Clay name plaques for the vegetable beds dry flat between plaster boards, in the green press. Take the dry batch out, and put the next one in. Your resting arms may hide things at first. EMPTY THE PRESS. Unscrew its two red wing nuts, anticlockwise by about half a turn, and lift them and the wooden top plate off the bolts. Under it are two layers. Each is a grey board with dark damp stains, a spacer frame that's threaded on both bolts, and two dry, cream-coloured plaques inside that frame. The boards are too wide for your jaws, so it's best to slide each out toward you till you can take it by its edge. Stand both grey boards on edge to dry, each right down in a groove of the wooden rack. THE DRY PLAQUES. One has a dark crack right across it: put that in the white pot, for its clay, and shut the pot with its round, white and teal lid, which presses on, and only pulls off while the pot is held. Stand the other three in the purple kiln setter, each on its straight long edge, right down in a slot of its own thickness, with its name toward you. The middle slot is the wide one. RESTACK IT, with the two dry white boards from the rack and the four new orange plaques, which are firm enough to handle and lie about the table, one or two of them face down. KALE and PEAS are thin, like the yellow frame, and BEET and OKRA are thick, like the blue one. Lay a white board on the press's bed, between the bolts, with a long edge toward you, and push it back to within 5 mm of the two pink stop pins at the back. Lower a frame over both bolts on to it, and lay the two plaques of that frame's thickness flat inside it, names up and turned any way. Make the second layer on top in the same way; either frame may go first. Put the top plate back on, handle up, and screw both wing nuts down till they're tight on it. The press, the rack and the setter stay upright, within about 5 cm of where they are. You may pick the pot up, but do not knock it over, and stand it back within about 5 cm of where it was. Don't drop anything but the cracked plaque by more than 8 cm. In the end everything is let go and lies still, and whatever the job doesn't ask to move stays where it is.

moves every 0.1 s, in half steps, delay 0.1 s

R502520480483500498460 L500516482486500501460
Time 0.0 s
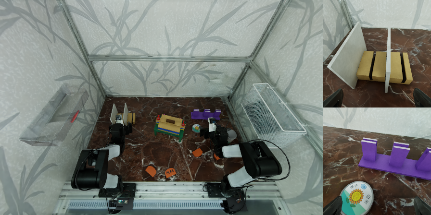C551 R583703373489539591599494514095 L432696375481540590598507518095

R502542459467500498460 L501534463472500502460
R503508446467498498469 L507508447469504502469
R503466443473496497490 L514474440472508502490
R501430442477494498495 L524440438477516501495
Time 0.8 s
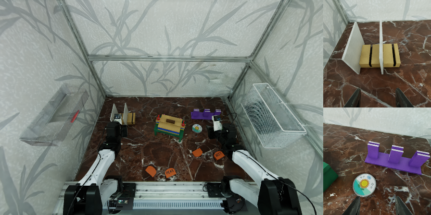C551 R583686362487550586598494519046 L436683363490553584599510505046

R504464418444470493500 L539470417443556497500
R504468418442468493500 L540470426445560496500
R504470418439468493500 L540468434447560496500
R503474433443468495500 L538476448453554495500
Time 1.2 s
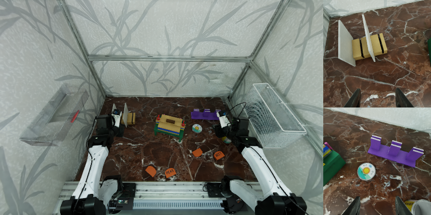C551 R587674355482566573596494528046 L438673356508570571598509481046

R506474449450472496500 L536480457460548494500
R504482463462478498500 L529484467471538496500
R501486474473482500500 L522484479480528495500
R496494478483486501500 L516488485490518496500
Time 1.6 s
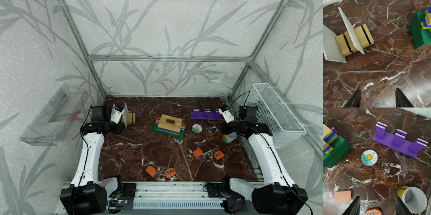C551 R590668352479580556592497539046 L442669353521581555592503461046

R493496481489490503500 L511490488494512497500
R492496485495494503500 L508492488497508497500
R494494489496496504500 L505490494500506497500
R494492495 L505488497
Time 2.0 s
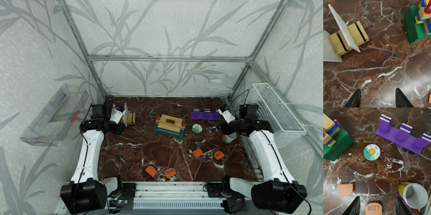C551 R590669350478583551591499542046 L443670351524583550590501456046

R494490495 L504488498
R496492496 L504490498
R497496497 L503494500
hold
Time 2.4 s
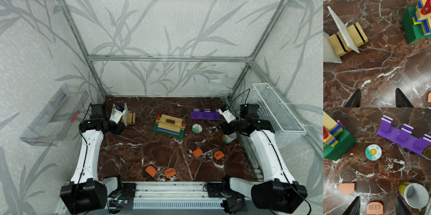C551 R589668349476583550590500543046 L443668351526583550589500455046

hold
hold
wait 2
R493498502492516503500 L508496509494490500500
R486498501482532508500 L515494519490482499500
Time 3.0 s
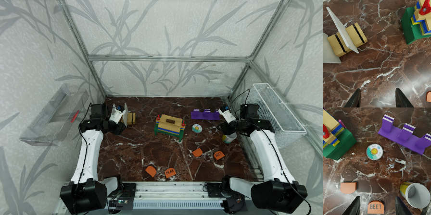C551 R589667349475583550590501543046 L443668351526582550589499454046

R458500508471546512500 L543494536480478501500
R434504511461554513500 L565500545472478502500
R403512518451560513500 L591510557463478505500
R391518523445566507500 L601518561459474506500
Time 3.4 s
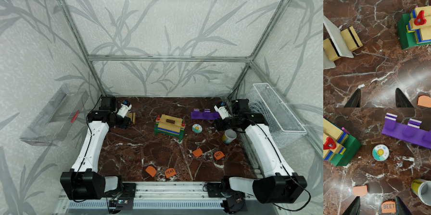C551 R579666352476587542595512529046 L453666358526586544590495456046

R381530528445570502500 L611526559458474511500
R382536526446570494500 L612532555458474516500
R395542524453566490500 L607540545463476518500
R405542522460560485500 L603546538466478520500
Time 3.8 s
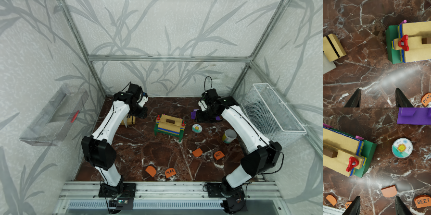C551 R556669359481595523598519502046 L476668371522593528591490460046

R427540515468550482500 L583552524471480520500
R440538513474542482500 L570550517477482520500
R462534506482532484500 L546546506484486518500
R478530504486522485500 L531536504489488515500
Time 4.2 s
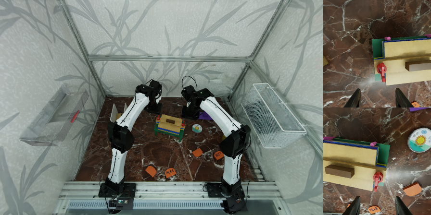C551 R539674366487598512597516480046 L494675379517597518593490465046

R495520493491514486500 L507526495492490512500
R503512494495510488500 L496516496495492512500
R508510488497506489500 L488514492495492512500
R508510491498504487500 L490512493496494510500
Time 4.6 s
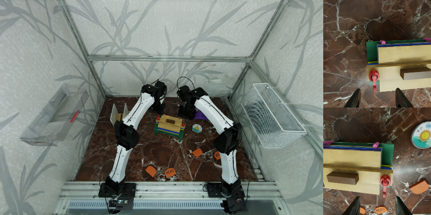C551 R537676367489599509595513472046 L497677380515598516594491467046

R507510493499502489500 L491514495496494510500
R507510493499500489500 L493516496496496510500
R505510494498500490500 L493514496498496509500
R505508494498500493500 L497510497
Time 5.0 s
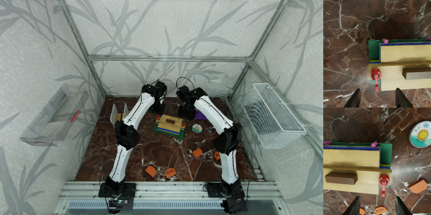C551 R537676367491599509595511472046 L496678379512598515595494469046

R505508497 L497504497
R504506498 L499502499
R501506499 L499502499
R500504497
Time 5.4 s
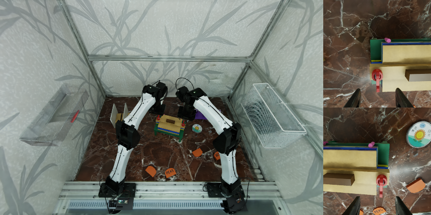C551 R538677366494599509595509471046 L496679379509598515595496470046

hold
hold
L501494501
L501494501
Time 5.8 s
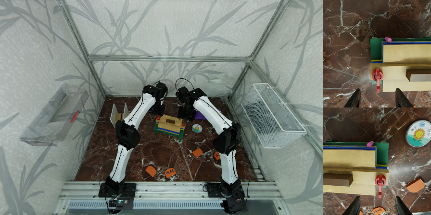C551 R538677366494600508596508471046 L496679379509599514595496470046

L501496501
L501494501
L501494501
L501496499
L501496499
L500496500
L501496499
L501496499
L501496499
R501518499494498497500 L501504499497486497500
R504536496487498494500 L501514499493472496500
R503554497484498491500 L501520499490464496500
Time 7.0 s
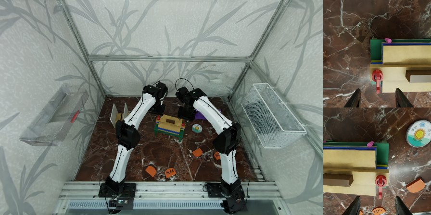C551 R538678366494600508596508471046 L496679379509598515596495472046

R504564498484498491500 L501526499490462496500
R504562496484498491500 L501530499489464498500
R504540498491498495500 L501530499490474499500
R500520503 L501536501490484502500
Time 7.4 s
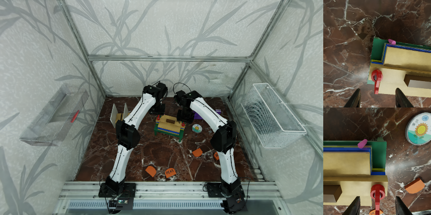C551 R538686365499600500596501471046 L496680379509599514599493488046

R500512503 L500542500489490503500
R500508503 L503546500488494505500
R501508501 L503552500486496506500
R503508500 L501554501486498506500
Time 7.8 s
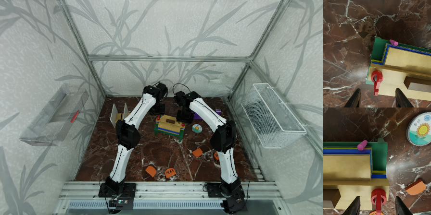C551 R538687366499600500596501471046 L496682379508599513599493493046

R503506500 L501550499488498505500
R503506500 L501544499488498505500
R503506500 L501540499489498503500
L500534500490498505500
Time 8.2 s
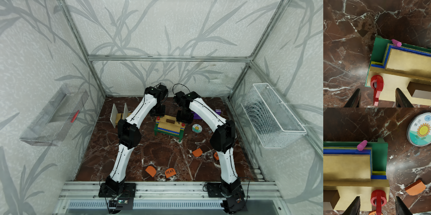C551 R538688365499600500596501472046 L496685379507599510600494493046

L500530500492498503500
L500528500492498503500
L500526500492498503500
L500526500492498503500
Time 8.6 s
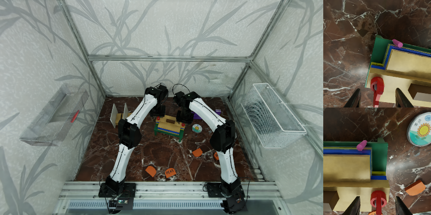C551 R538688365499600499596501472046 L496686379507599509600494493046

L499522499495498503500
L497512497
L497502497
hold
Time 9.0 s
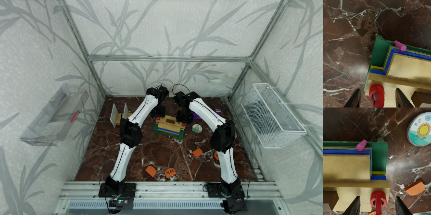C551 R538688365499600499596501472046 L496689379506600507600495494046

R500500500500500500460 L499500499500500500460
R500500500500500500460 L499498499500500500460
R500500500500500500473 L500496500500500500474
R499498501500500500480 L500496500500500500479
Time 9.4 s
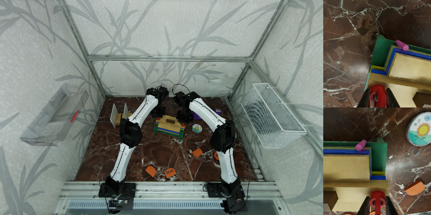C551 R538688365500600499596500472020 L496690379505600506600496495021

R499498501500500500480 L500496500501500499479
R499498501499500501480 L500496500501500499479
hold
hold
R499498501500460500490 L500496497498466496490
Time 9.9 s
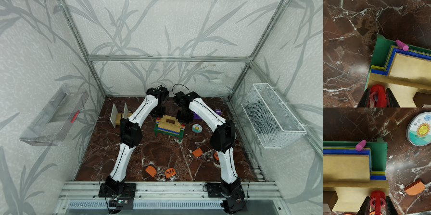C551 R538688365500600499596500472020 L496690379505600506600496495021

R500498500500420500490 L499496499497428495490
R500498500500386500490 L500496500495398490490
R499498499501368499490 L500494500495384490490
R500496500501360499490 L500494500494376489490
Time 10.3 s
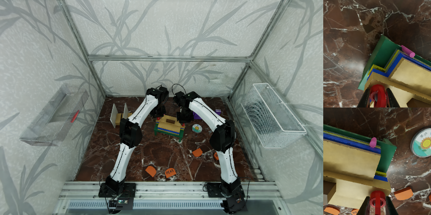C551 R538688365500600498600500507020 L496690379505600507597494525021

R500496500501356499490 L501494501495372488490
R501496501500354500490 L501494501495370488490
R500496500500352500490 L503494500495368488490
R500496500501352499490 L501494501495368488490
